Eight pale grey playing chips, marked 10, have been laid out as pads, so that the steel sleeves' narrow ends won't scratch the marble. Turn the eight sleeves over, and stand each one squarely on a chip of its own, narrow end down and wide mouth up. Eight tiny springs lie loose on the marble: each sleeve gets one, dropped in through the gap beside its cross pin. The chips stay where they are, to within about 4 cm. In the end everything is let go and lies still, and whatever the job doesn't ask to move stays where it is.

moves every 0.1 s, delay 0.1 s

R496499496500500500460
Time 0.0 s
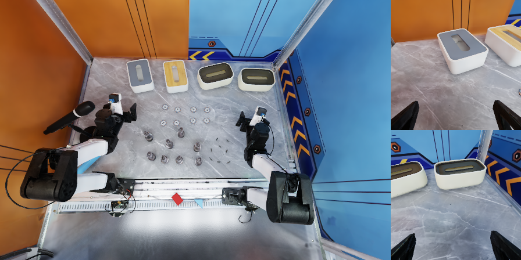C570 R577684339517535592598501481094 L422686350508536593600503490093

R491499493500500500460
R478497481500500500477
R466494472
R459493464493495505500
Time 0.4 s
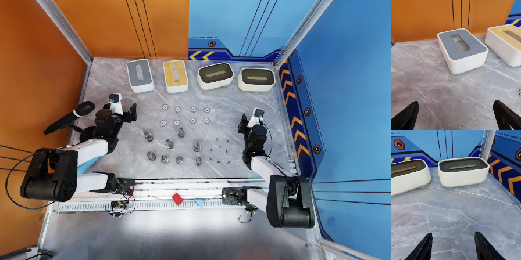C570 R572684335515535592599500484053 L422686350508536593600503490093

R460495461484491510500
R460501457474488512500
R453508455466484512500
R445514450460481509500
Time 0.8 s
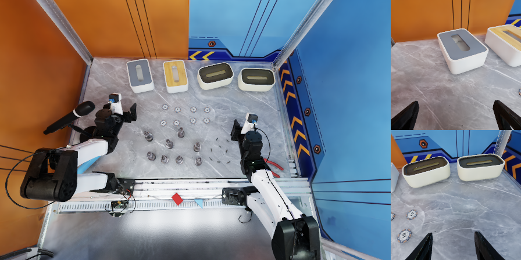C570 R558678325502543590600507495053 L422686350508536593600503490093

R444518443456480505500
R444518437456482499500
R445514434457483494500
R447512432460485487500
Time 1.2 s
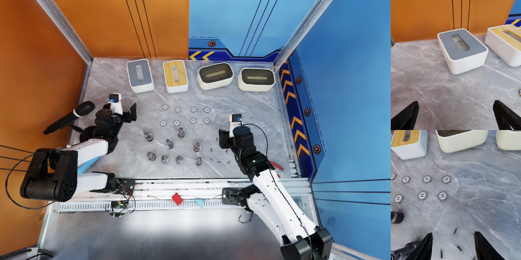C570 R538677311480571568598513516053 L422686350508536593600503490093

R452509432463487481500
R459509437473493481500
R466508444483499484500
R482513458491504488500
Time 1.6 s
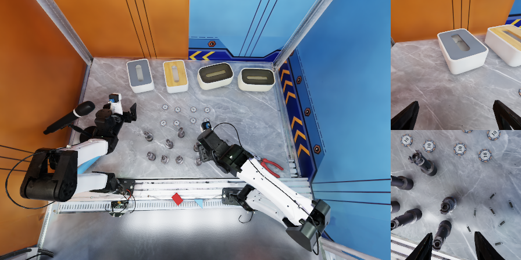C570 R516679292480591536594507534053 L422686350508536593600503490093

R492515474496507492500
R501512490500508495500
R506510499501507497500
R507508501501505497500
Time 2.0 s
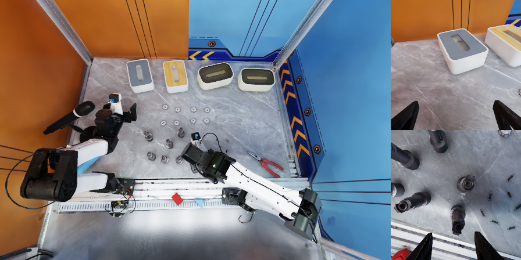C570 R511683282486594530594503533053 L422686350508536593600503490093

R506505501501504497500
R505502502502503497500
R505502502502502497500
R505501501502502497500
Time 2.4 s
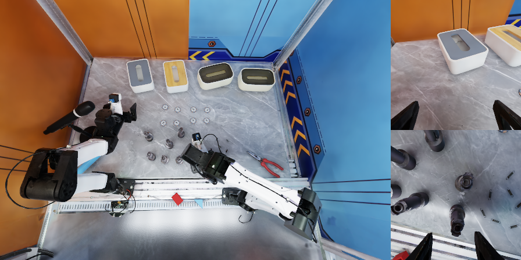C570 R511685282487594531595503530053 L422686350508536593600503490093

R505502501501501497500
R505502500501501497500
R505502500
R504501499
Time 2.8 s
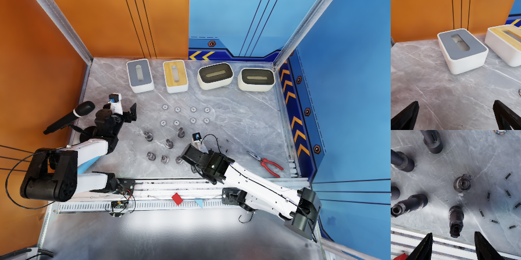C570 R511685283488594532596502530053 L422686350508536593600503490093

R503501499
R502501498
R502501499
hold
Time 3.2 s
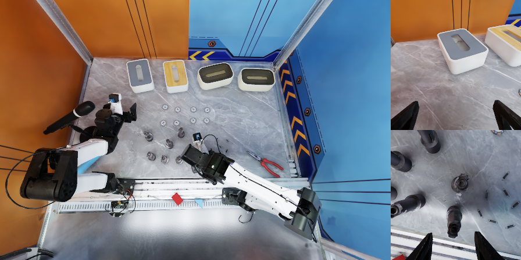C570 R512685283490594533596500529053 L422686350508536593600503490093

hold
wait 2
R500509500
R500518500
R499524501
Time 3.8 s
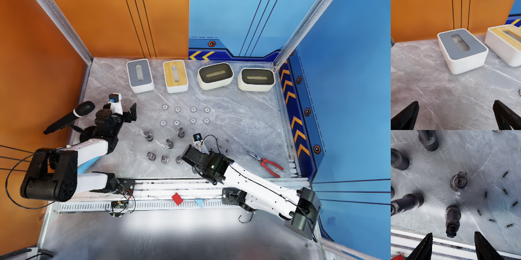C570 R513687282491594532596499529053 L422686350508536593600503490093

R495522503
R491517505502499504500
R490512506502499505500
R490509506502499505500
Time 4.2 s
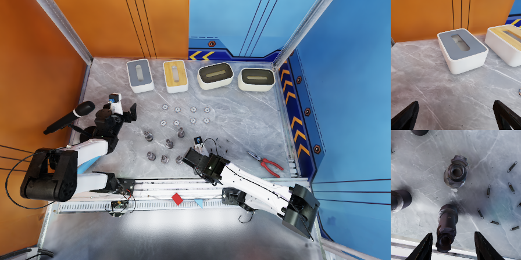C570 R515695281494595531596497529053 L422686350508536593600503490093

R491508505502499504500
R492507504502499504500
R493507504501499503500
R493507504501499503500
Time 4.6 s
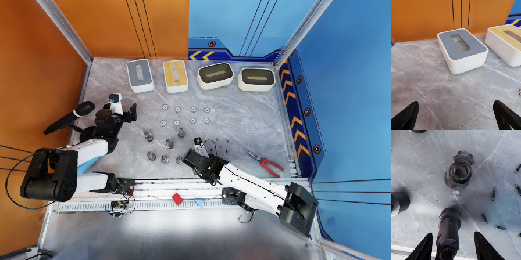C570 R514698282492595531596498529053 L422686350508536593600503490093

R493507504501499503500
R493504503501499503500
R494501503501499503500
R493499504501499503500
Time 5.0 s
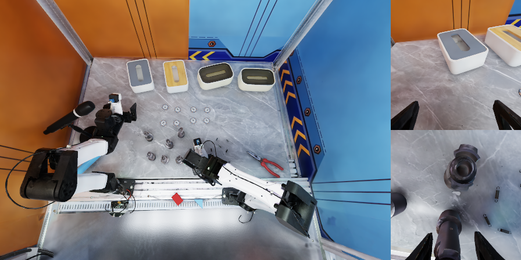C570 R514700282492595531596498529053 L422686350508536593600503490093

R494499503501499503500
R495499502
R495499502
R496499502
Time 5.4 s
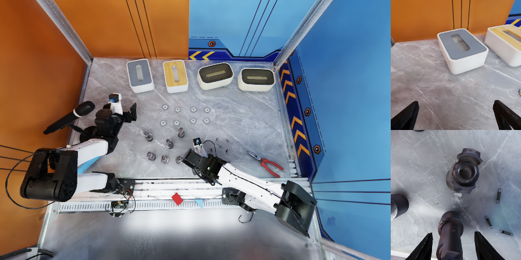C570 R513700282491594532596499529053 L422686350508536593600503490093

R497499501
R498499500
hold
hold
